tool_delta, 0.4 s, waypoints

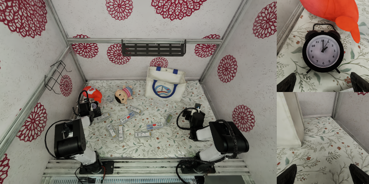R 409 795 484, 30 30 91, 95 -5 -30, 92. L -353 830 490, -21 72 67, 96 0 29, 92. Camera 886, 0 77 64, 100 0 0

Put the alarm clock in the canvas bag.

L508499549500499500500
